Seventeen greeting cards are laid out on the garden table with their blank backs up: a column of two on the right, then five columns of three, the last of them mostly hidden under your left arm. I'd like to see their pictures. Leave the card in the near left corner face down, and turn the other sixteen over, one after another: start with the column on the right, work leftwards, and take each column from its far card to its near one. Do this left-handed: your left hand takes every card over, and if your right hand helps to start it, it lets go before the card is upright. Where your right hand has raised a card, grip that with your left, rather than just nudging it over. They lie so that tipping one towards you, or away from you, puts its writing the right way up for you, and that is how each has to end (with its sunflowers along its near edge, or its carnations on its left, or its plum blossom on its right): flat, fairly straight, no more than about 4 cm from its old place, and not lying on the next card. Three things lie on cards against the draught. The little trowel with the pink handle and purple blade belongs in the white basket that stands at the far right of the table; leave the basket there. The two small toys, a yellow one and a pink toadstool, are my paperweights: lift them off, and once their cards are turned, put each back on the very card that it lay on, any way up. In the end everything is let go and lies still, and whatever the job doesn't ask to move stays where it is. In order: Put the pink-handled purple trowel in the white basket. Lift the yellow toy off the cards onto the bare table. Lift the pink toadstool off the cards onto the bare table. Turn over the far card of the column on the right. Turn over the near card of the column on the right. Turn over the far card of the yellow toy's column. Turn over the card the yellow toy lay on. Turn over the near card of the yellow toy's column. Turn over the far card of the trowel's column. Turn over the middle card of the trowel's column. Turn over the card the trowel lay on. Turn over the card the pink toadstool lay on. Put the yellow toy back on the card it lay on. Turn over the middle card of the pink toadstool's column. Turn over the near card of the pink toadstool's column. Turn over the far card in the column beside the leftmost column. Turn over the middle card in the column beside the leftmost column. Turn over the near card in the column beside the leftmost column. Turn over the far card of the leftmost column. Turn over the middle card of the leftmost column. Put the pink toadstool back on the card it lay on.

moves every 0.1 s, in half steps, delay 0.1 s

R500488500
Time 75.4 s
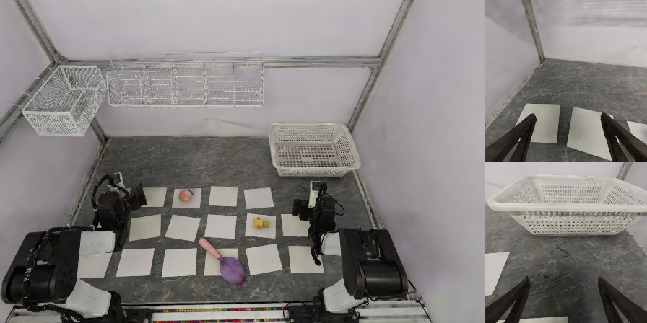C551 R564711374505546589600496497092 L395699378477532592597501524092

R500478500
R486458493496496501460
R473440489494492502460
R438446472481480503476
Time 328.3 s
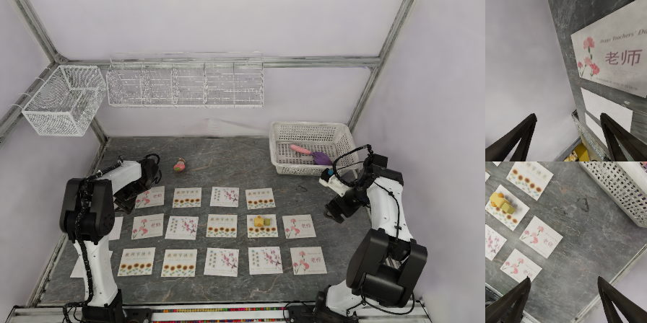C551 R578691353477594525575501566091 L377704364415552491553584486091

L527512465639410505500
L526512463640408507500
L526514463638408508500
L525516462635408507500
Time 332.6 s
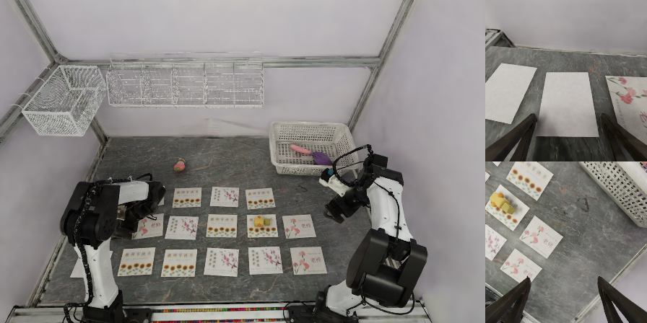C551 R578691353477594525575501566091 L383720349420559488486501599091

L501504497
L502502496
hold
hold
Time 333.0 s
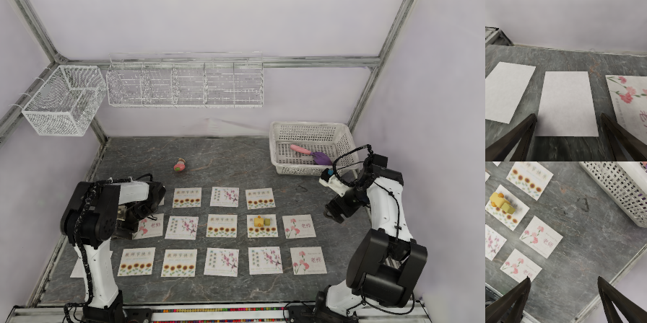C551 R578691353477594525575501566091 L384721349420559489486500599091

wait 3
L499502498
L498504497
L498504497
hold
L499502503
L499504503
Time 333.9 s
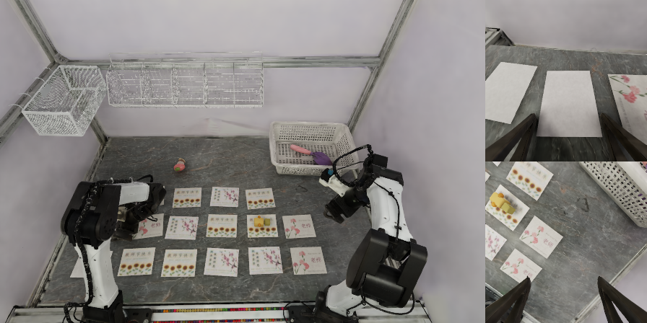C551 R578691353477594525575501566091 L384721348420559488486501599091

L499504503
L499504503
L499506503
L498508501
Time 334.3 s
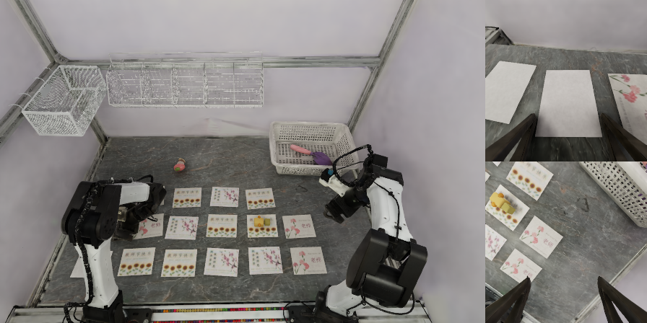C551 R578691353477594525575501566091 L384722349420559488486501599091

L498506501
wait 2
L498504501
L498504501500500500494
L500504500500500500494
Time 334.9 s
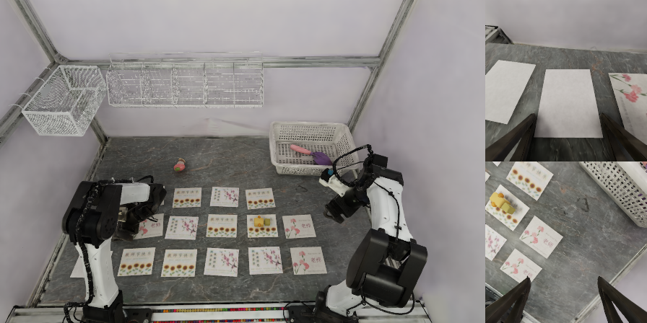C551 R578691353477594525575501566091 L384723349420559488486501599090

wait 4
L500490500
L500478500
L502466499
L502454499
L503454501
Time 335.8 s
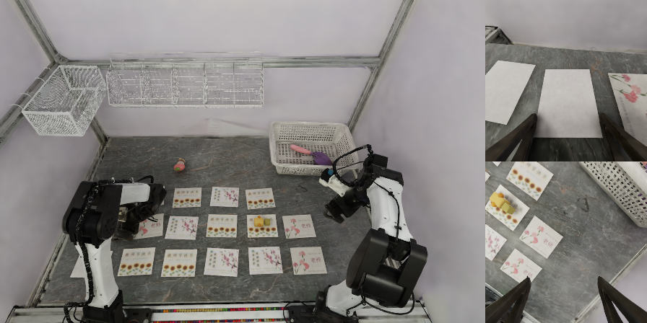C551 R578691353477594525575501566091 L384722348420558488486501599088

L501456504
L500460507
L500462507
L500462507
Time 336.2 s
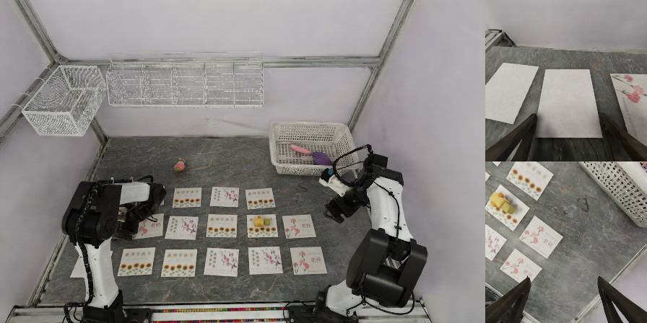C551 R578691353477594525575501566091 L384721348420558487486504599088

L500462510506500498500
L500468510
L499482506
L499496498
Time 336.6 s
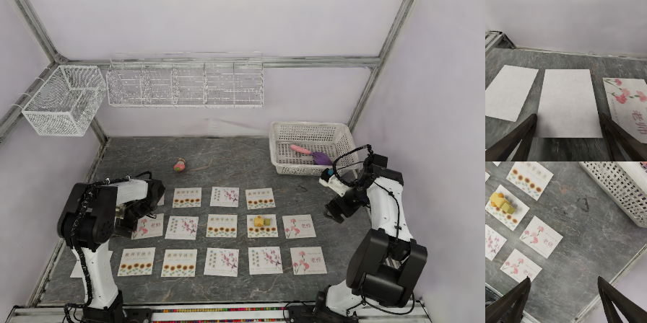C551 R578691353477594525575501566091 L384717349420559489486500599088

L499502496
hold
hold
hold
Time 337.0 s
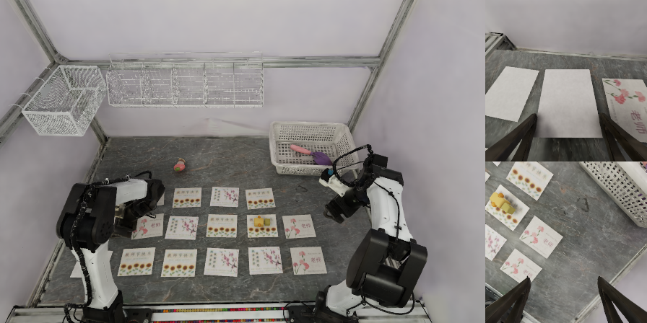C551 R578691353477594525575501566091 L384717349420559488486501599088

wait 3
L497492499486512500500
L494480499470522499500
L489460498440544497500
L483440497417562496500
L478428500396580493500
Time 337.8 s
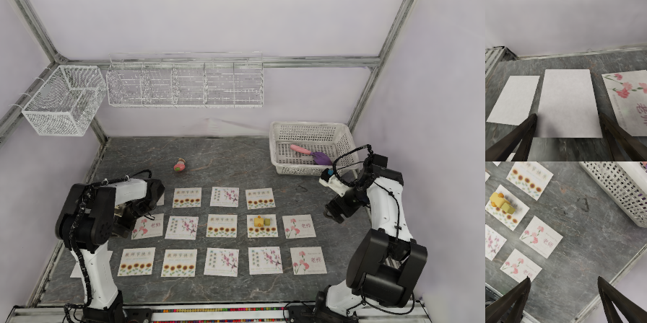C551 R578691353477594525575501566091 L384715348420559488499519598088

L471422503383590495500
L469424504374596496500
L468426507368598498500
L470434506364598498500
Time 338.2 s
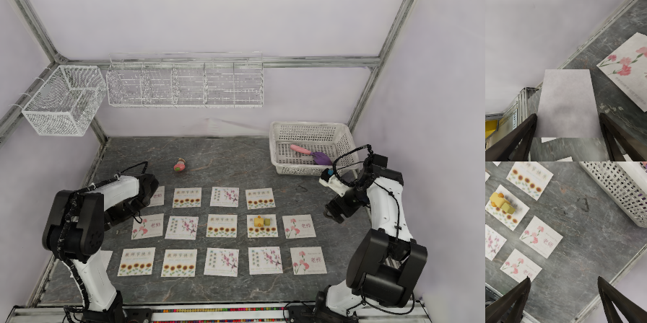C551 R578691353477594525575501566091 L381705348419558490538564566088

L468438507364598498500
L468452507364598498500
L468464507364596498500
L470476509365596500500
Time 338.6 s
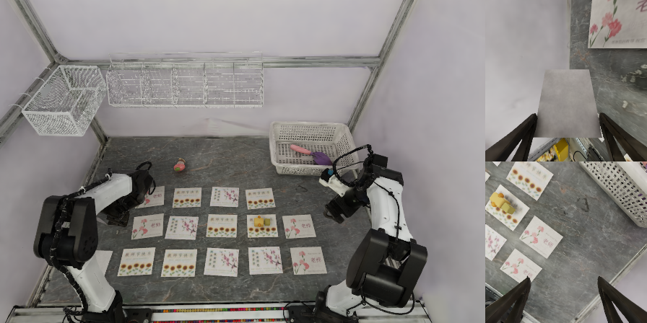C551 R578691353477594525575501566091 L377698347417555491556582490088

L470486509365594500500
L470496509365592500500
L472502512366592502500
L476510514383580502500
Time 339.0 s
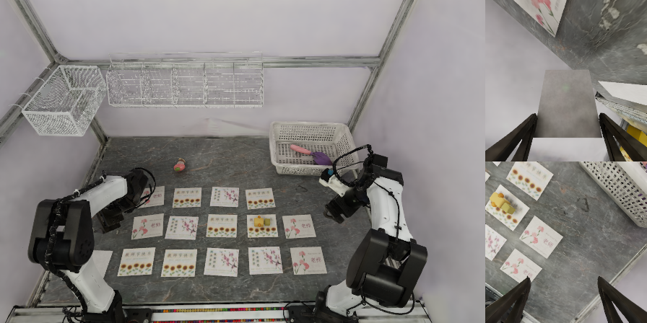C551 R578691353477594525575501566091 L374698347415552492537547420088

L478516515401568504500
L482514517439546503500
L485514517469526504500
L490514517489512505500
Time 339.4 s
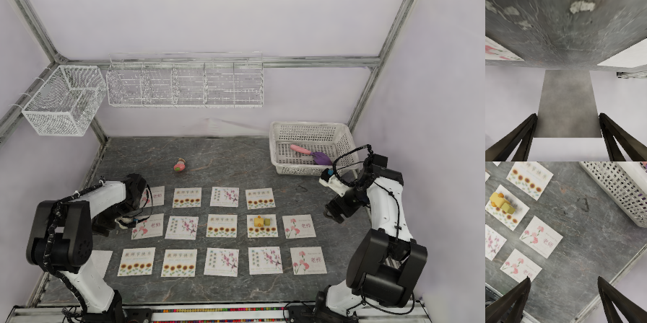C551 R578691353477594525575501566091 L372701346414550494506499400088

L492514517501506504500
L492516513503502505500
L492518510
L492514510503500505500
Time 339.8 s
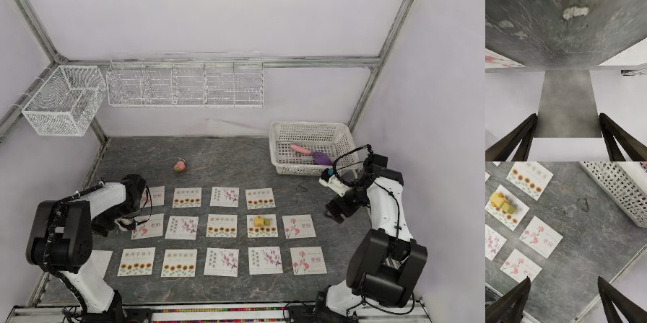C551 R578691353477594525575501566091 L372702347414550496503498400088

L493512507
L493510507503500505504
L493510507
L493508507
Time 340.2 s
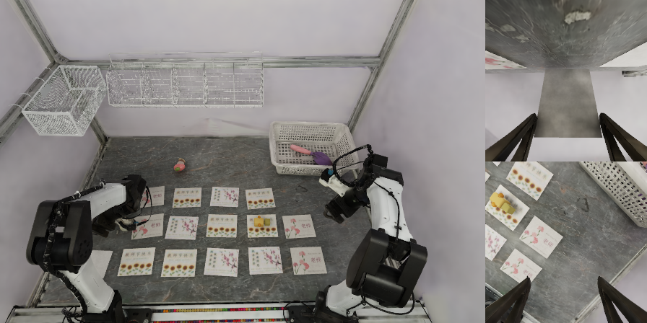C551 R578691353477594525575501566091 L372703348414550497503498400090

L493506507503498505500
L493506504
L495504503
L497502502
